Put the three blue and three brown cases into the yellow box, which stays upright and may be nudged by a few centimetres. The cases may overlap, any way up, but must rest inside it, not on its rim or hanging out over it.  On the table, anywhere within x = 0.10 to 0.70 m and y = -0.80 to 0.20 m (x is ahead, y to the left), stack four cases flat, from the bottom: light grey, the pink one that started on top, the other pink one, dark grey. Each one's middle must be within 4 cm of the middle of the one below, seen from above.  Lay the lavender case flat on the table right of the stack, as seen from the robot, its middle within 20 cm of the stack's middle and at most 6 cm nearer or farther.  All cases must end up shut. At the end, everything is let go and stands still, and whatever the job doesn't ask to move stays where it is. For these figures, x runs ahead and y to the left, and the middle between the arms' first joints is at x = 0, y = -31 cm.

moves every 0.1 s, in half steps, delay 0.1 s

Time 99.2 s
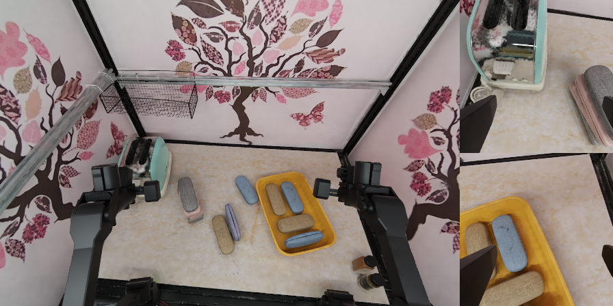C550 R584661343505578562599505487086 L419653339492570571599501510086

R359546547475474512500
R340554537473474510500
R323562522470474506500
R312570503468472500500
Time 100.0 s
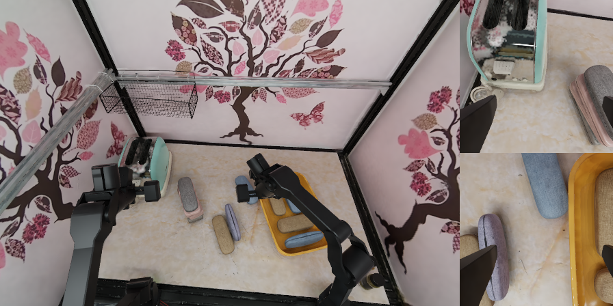C550 R515688342487596525598508521086 L419653339492570571599501510086

R359576417481480487500
R383568415485482487500
R412556425489486489500
R439542441491490493500
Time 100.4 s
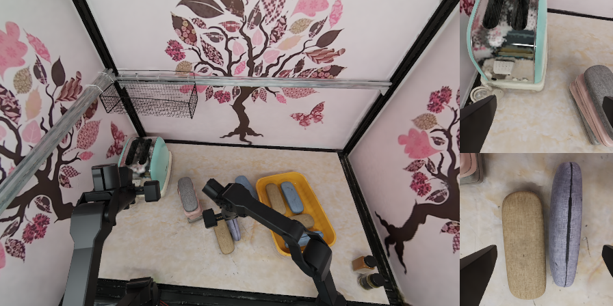C550 R491702325494599513594501533086 L419653339492570571599501510086

R465526465496494494500
R487510487
hold
hold
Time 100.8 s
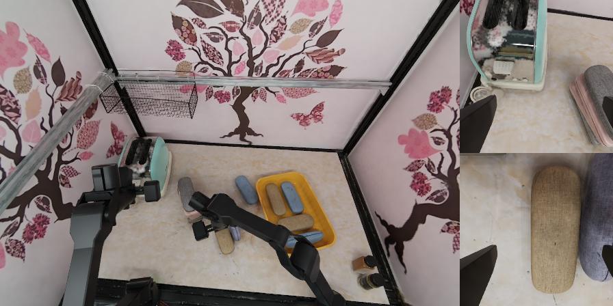C550 R487705321496599511594500535086 L419653339492570571599501510086

hold
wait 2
R498512500500500500494
R498522500500502500494
R500528500500502500493
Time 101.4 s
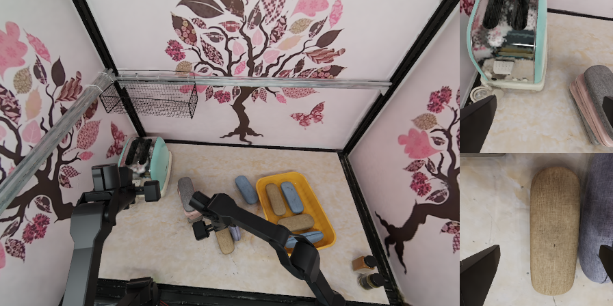C550 R487707321496599511594500535077 L419653339492570571599501510086

R500528502
R498528500500500500493
R498526500
R500526500
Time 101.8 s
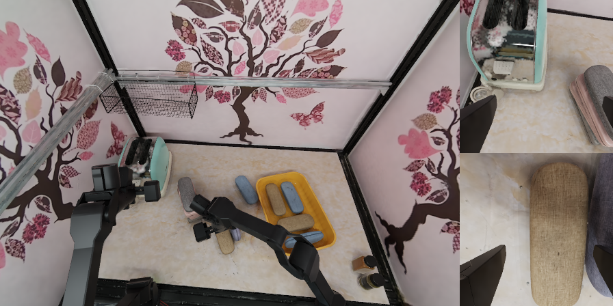C550 R486712321496599512594500535072 L419653339492570571599501510086

R502524500
R500522500
R500518500
R494510498
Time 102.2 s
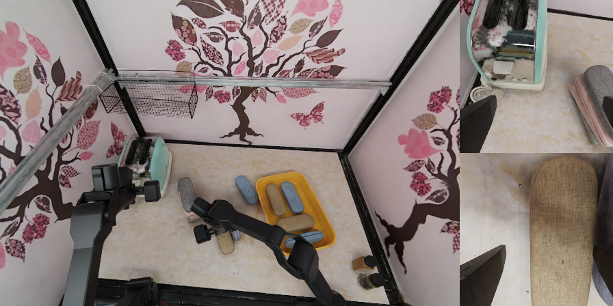C550 R486715321495599512594501535072 L419653339492570571599501510086

R487508493
R483506491
R481506491
R481508491
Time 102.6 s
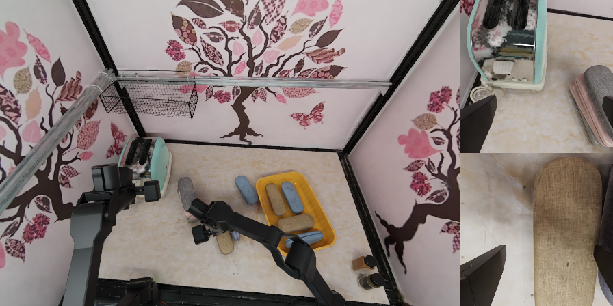C550 R484716321496599513594499534072 L419653339492570571599501510086

R481508491
R496506494
R514506501
R514514501
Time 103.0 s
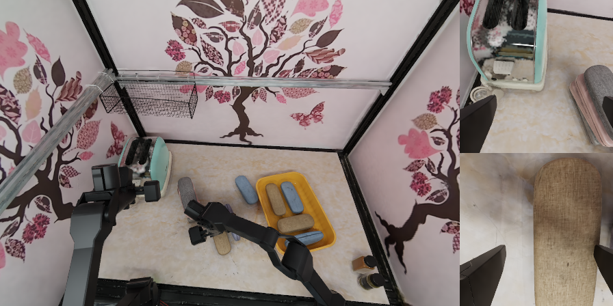C550 R482716320495599514594500534072 L419653339492570571599501510086

R512522501
R506526498
R504530496
R502532496
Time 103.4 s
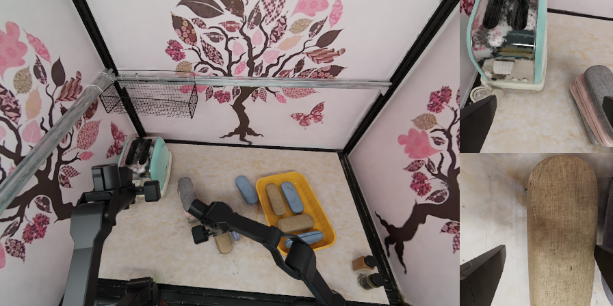C550 R485717322496599515594499534072 L419653339492570571599501510086

R500532496
R500500500500500500500
R500500500500500500500
hold
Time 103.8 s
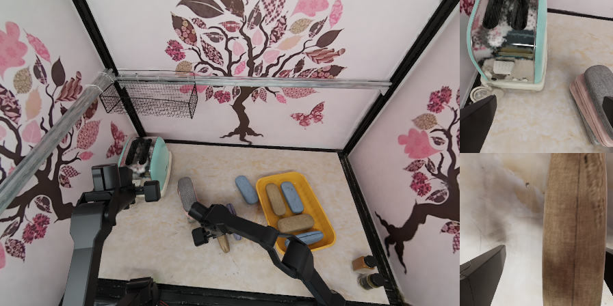C550 R486719321498599513594497534072 L419653339492570571599501510086

R502508500
hold
hold
hold
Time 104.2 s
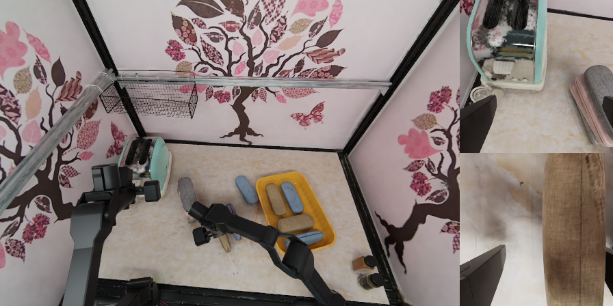C550 R485721321498599513594498534072 L419653339492570571599501510086

R504494502500498500493
R506486502500496502493
R508482501498494502492
R508484503498494500495
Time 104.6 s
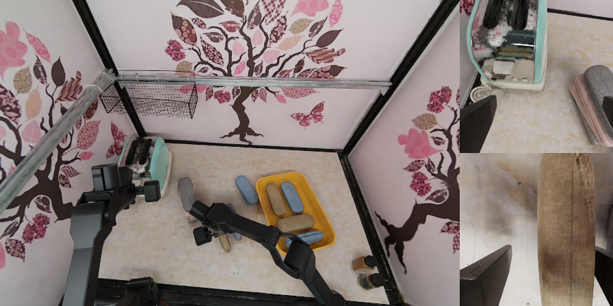C550 R486719321497599512593498536062 L419653339492570571599501510086

R508482503498494502488
R508480503498494502500
R506488502500496500464
R500496502500498500474
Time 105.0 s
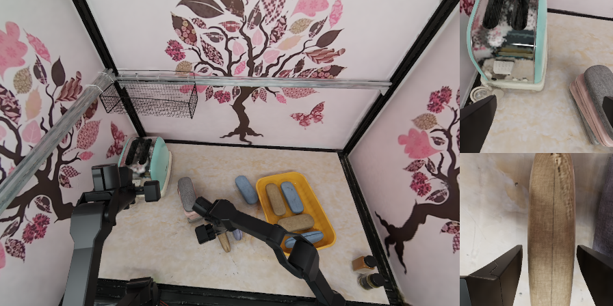C550 R488716322496599511592500539037 L419653339492570571599501510086

R500500500500500500483
R498498500500500502485
R500498500500500502485
R500500500500500500485
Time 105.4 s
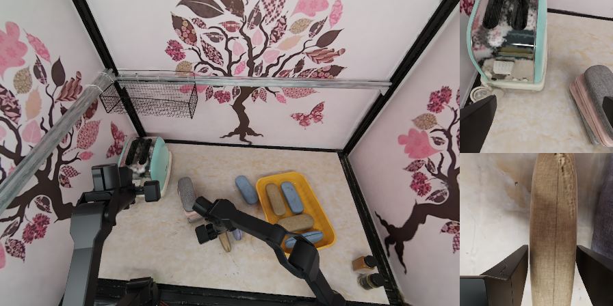C550 R488716322496599511592500539035 L419653339492570571599501510086

R500488500
R500476502
R500470500
R500470500
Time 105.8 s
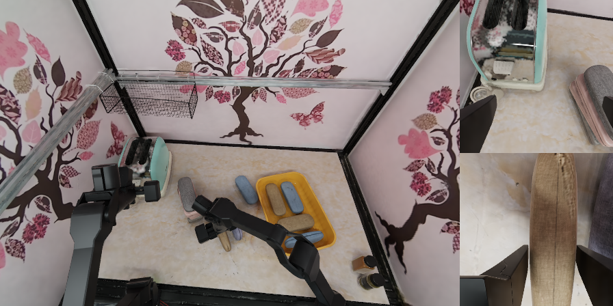C550 R488712322496599511592500539035 L420653339492570571599501510086

R500470500
R502470500
R502468500
R502468500
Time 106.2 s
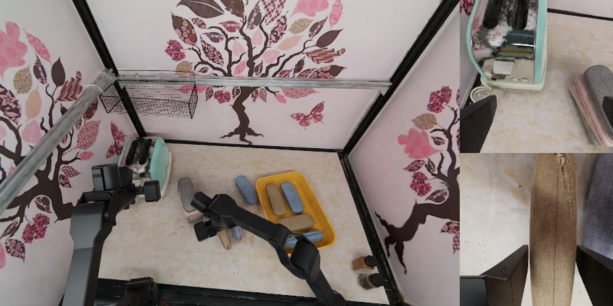C550 R488706322496599511592500539035 L420653339492570571599501510086

R500470498
R500470498
R500470500
R500470500
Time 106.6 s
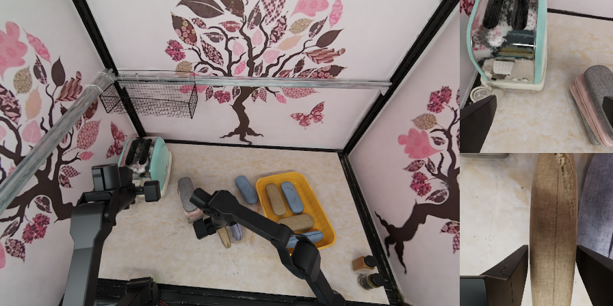C550 R488700322496599511592500539035 L420653339492570571599501510086

R500482500
R500494500
hold
hold
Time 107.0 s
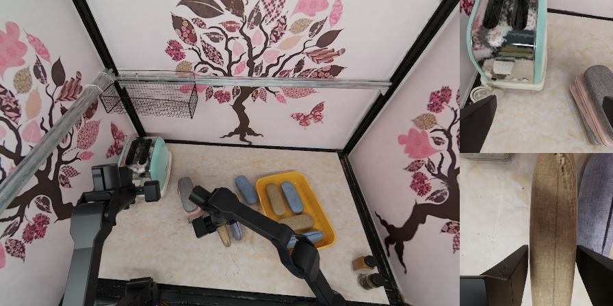C550 R488698322496599511592500539035 L420653339492570571599501510086

hold
R506500506500504502490
R518496525502518506490
R538492549507536511490
R562488569509552517490
R583486582512564523490
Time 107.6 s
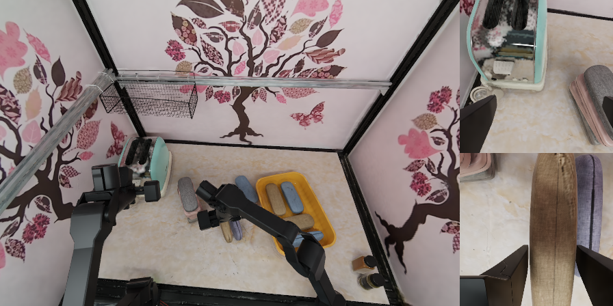C550 R494697330492598516598505519035 L420653339492570571599501510086

R603486588514576529490
R621486587517584533490
R636486578517588535490
R643488565519588537490
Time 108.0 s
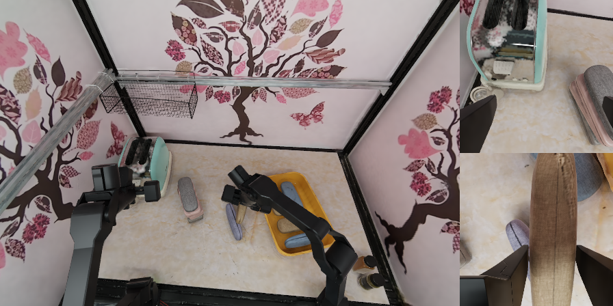C550 R518694348486593534590526465035 L420653339492570571599501510086

R648490551521586536490
R645492535521582536490
R638496519521574534490
R621498509520566531490
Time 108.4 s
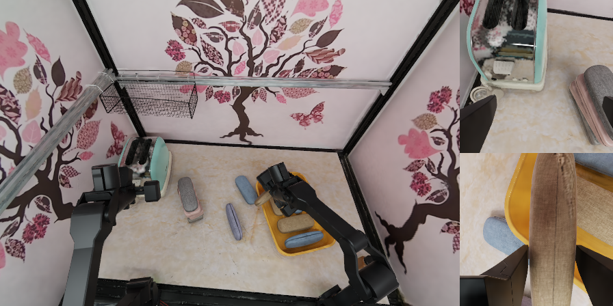C550 R547692356491583554548552429035 L420653339492570571599501510086

R600500500518554525490
R574498496514540519490
R544500495509522511490
R518500497504508504490
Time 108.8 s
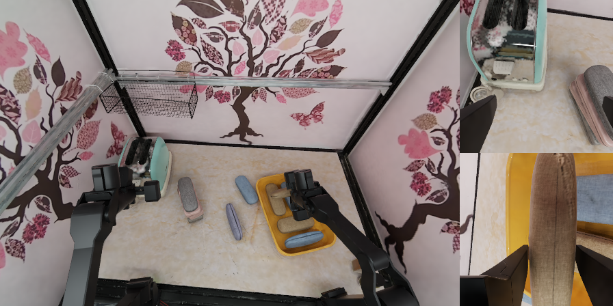C550 R563692356498577564518563425035 L420653339492570571599501510086

R504500500
hold
hold
hold
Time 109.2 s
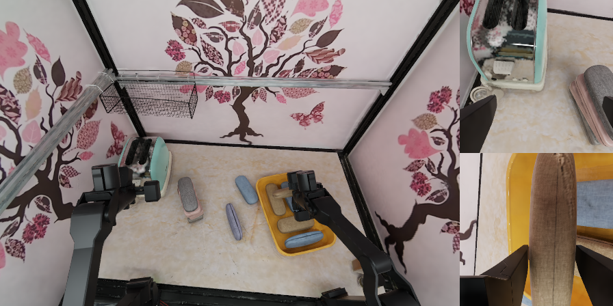C550 R563692356498576565518564425035 L420653339492570571599501510086

hold
R500512500
R500524500
R500530500
R500528500
R500528500
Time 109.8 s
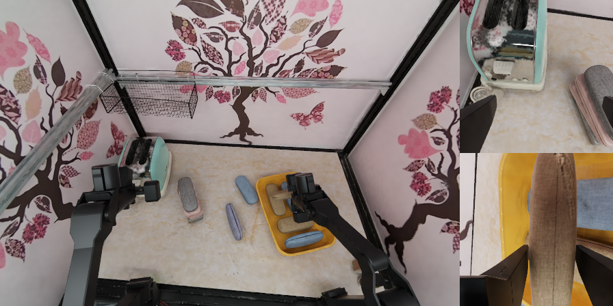C550 R563696356498576565518564425035 L420653339492570571599501510086

R500528500
R500526502
R500526502
R500522500
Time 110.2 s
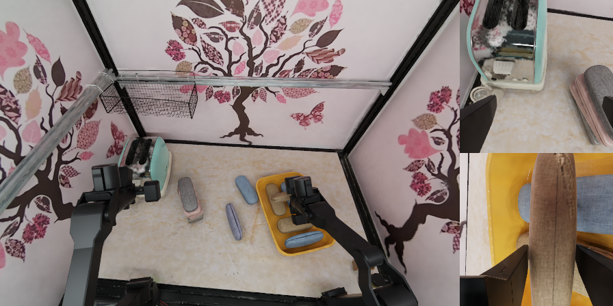C550 R563702356498576565518564425035 L420653339492570571599501510086

R500518500
R500510500500500502540
R500504500500500502540
R500500500500500500534
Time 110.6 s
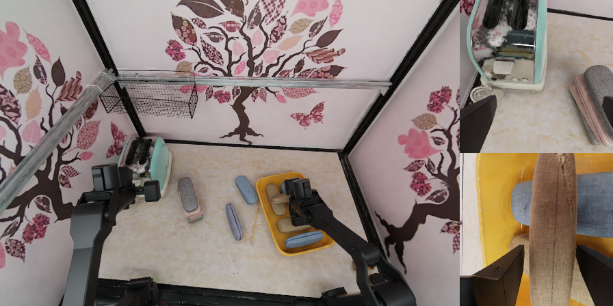C550 R563704356498576565517564425063 L420653339492570571599501510086

R500500500500500500513
hold
hold
hold
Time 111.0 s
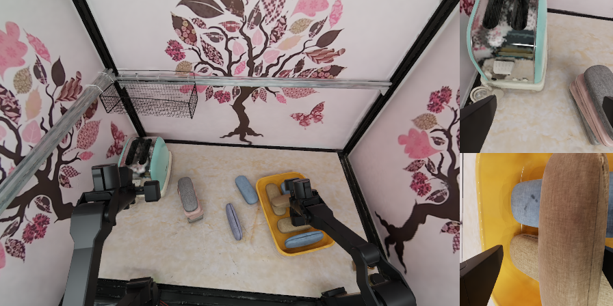C550 R563704356498576565517564425076 L420653339492570571599501510086

hold
hold
R503498490
R505498482
R503498484
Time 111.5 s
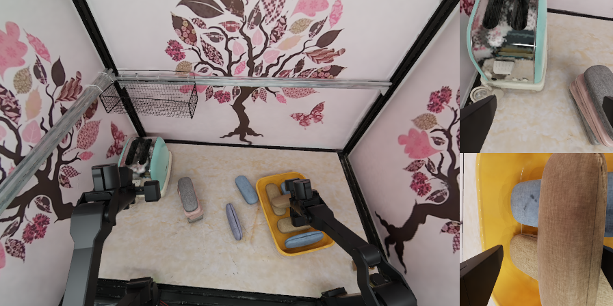C550 R564704354498576565517564425076 L420653339492570571599501510086

R503496486
R505490484
R501484488
R502478494
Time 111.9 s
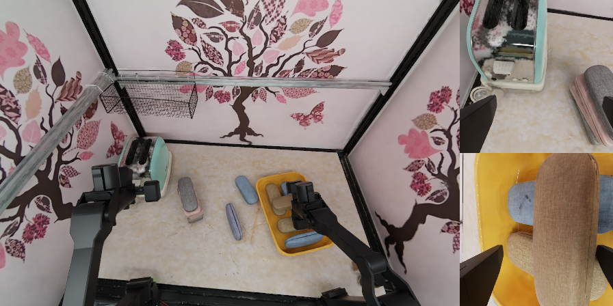C550 R564702351498576565517564425076 L420653339492570571599501510086

R500472500
R500472500
R500472500500500500508
R500472500500500500508
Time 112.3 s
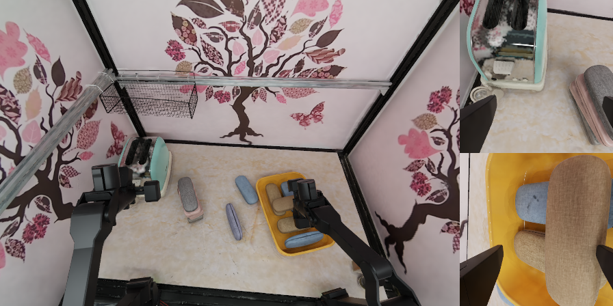C550 R564697351498576565517564425079 L420653339492570571599501510086

R500482500500500500506
R500496500
hold
hold
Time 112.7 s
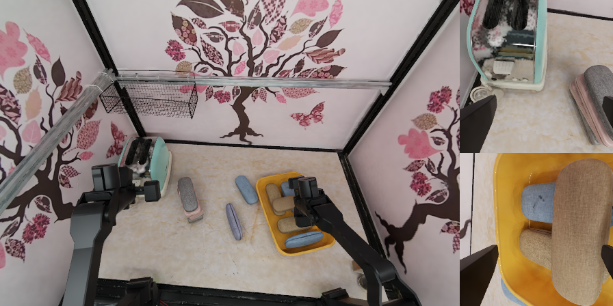C550 R564695351498576564517564425085 L420653339492570571599501510086

R498500502
R494498506500494496500
R489496511497488492500
R483494517497480486500
R478492522497474484500
R472492526496468480500
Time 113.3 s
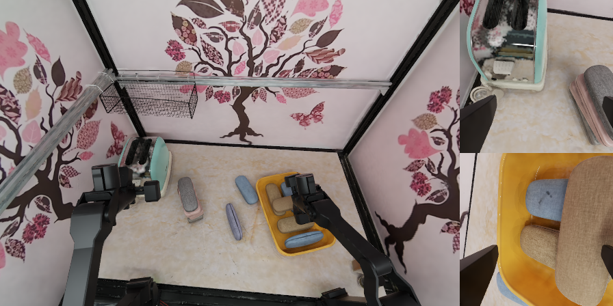C550 R561694355496578563532561427085 L420653339492570571599501510086

R466490531494464478500
R460492533494460476500
R457492535496454474500
R455496538496450472500
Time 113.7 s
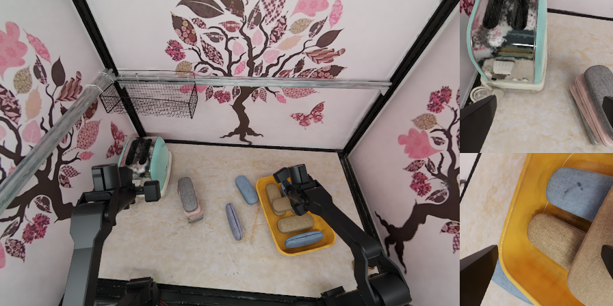C550 R553692361491581558559551438085 L420653339492570571599501510086

R451496538496448472500
R447500536496446472500
R447502536498442472500
R445504534498442472500
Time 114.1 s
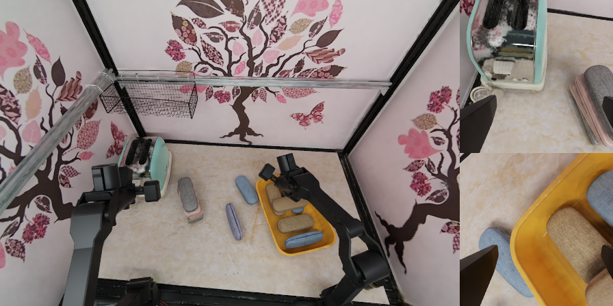C550 R543693369485585551587536465085 L420653339492570571599501510086

R442508533500440474500
R444510530500440474500
R444514526500440476500
R444516522502442476500
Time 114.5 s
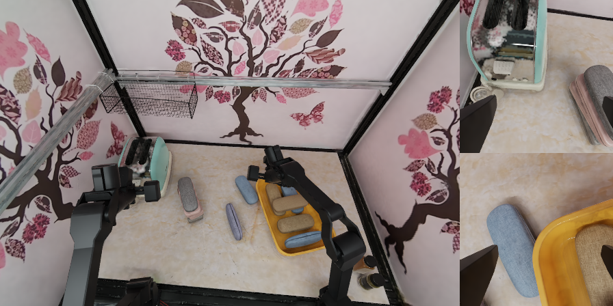C550 R532695374480588543598520505085 L420653339492570571599501510086

R447516518502444478500
R449518516503446482500
R453520514503448484500
R457520509503452484500
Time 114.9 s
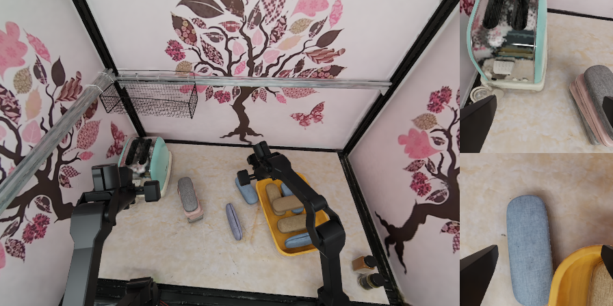C550 R522699377476590535590508542085 L420653339492570571599501510086

R460518507503458486500
R466516505503464490500
R472514504501468492500
R478512502501474492500
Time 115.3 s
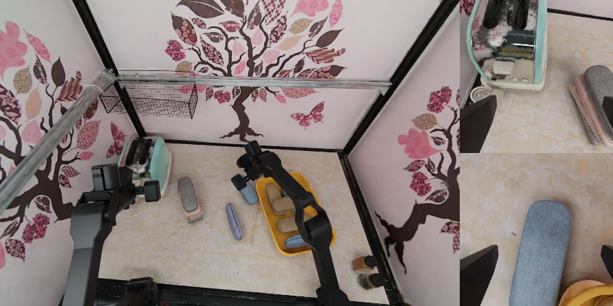C550 R515703378474592530576501565085 L420653339492570571599501510086

R484510501502480494500
R490506499502488498500
R496502500
hold
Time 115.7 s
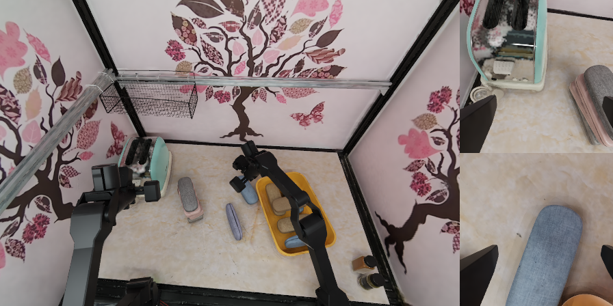C550 R512705378473592528569499572085 L420653339492570571599501510086

hold
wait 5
R500510500498500498500
R500522500496500496500
R502530500494500496500
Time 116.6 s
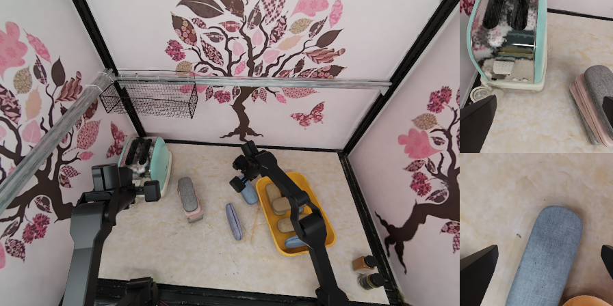C550 R513706378474593526569499572085 L420653339492570571599501510086

R502532500494500496500
R502530500494502496500
R502528498494500496500
R502528500
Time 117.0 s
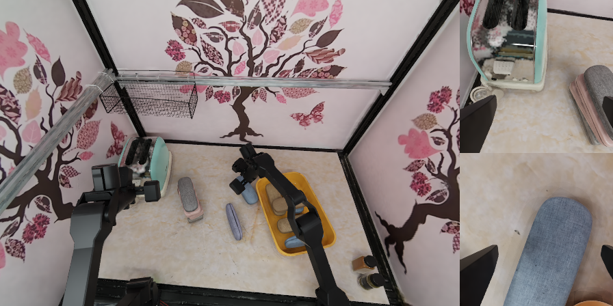C550 R513712378476594522569501572085 L420653339492570571599501510086

R500528500
R500524502
R500522500
R494512494500496500500
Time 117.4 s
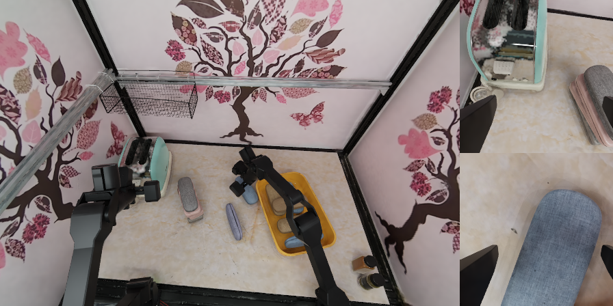C550 R513717378476595522569501572085 L419653339492570571599501510086

R483506489500492500500
R479502486500490500500
R477502484500488500500
R479502482500488500500
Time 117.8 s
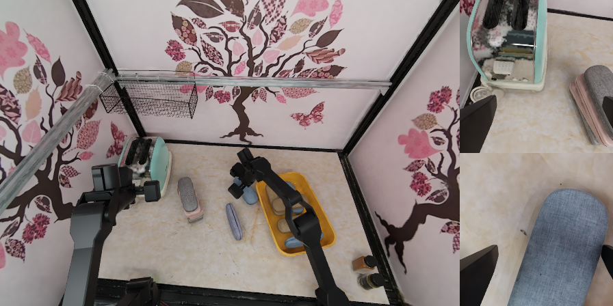C550 R510717376475595521565500576085 L419653339492570571599501510086

R479504482498488500500
R479504484498488500500
R479504484498488500500
R485504489500492500500
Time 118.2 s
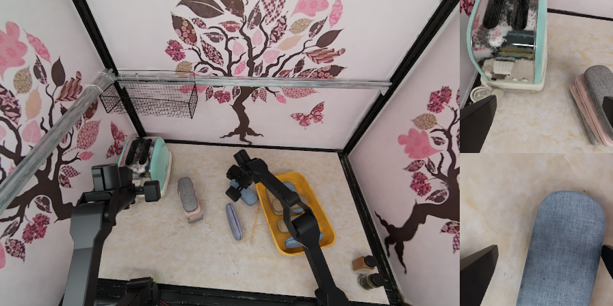C550 R506717373473595519558501581085 L419653339492570571599501510086

R487504489500494500500
R485504487500492500500
R487504489498492500500
R487502489498492500500
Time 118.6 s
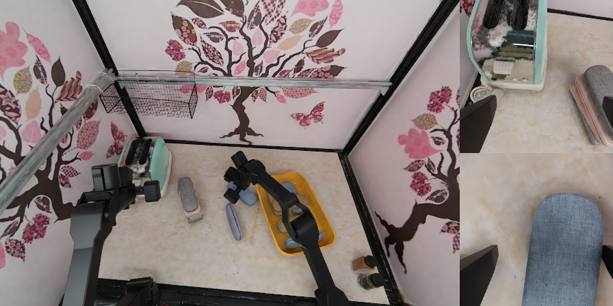C550 R503717370472594517554501584085 L419653339492570571599501510086

R487502491500494498500
R489502491500494498500
R491504493
R502504496
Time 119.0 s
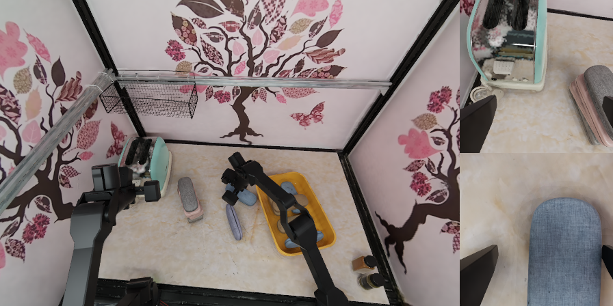C550 R501717369472595516551501586085 L419653339492570571599501510086

R508502497
R512502497
R510500497
R508500497
